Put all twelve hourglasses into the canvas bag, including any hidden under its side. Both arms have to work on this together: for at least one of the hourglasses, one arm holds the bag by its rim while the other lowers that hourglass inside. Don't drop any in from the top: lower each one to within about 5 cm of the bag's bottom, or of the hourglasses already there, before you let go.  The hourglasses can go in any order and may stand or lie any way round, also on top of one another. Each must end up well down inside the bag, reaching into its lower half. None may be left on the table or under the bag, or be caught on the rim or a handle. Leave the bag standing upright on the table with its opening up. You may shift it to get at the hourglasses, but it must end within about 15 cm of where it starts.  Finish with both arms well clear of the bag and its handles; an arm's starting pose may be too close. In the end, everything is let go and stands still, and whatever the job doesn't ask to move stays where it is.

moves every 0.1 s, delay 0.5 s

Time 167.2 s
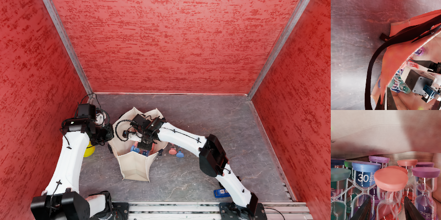C551 R473703356470594518513485598048 L442672352525588541592465519002

R522430504503520514500
R530440502502522512500
R540443499500525512500
R545437499501527514500
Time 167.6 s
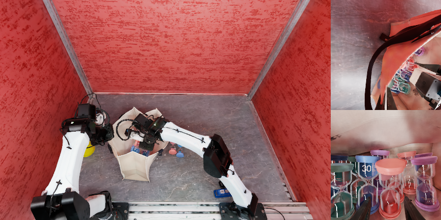C551 R477697354470594518523488597048 L442672352525588541592465519002

R548439500501528516500
R550446500501529517500
R550462500500529516500
R548471502499529516500
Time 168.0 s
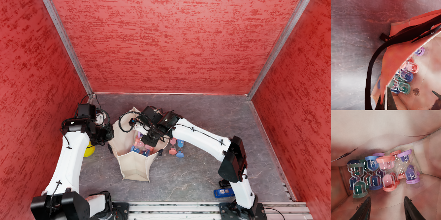C551 R482679351462589524539492592048 L442672352525588541592465519002

R545481503499529516500
R543487505499530516500
R541496505499530516500
R539501506499529517500
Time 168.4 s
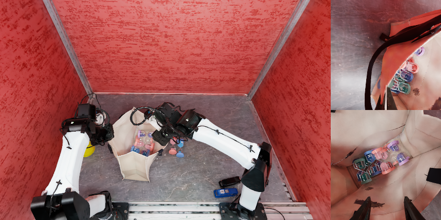C551 R495665348459586531560500580048 L442672352525588541592465519002

R535508508499529516500
R531511510500528516500
R520503513502522514500
R517506514502522513500
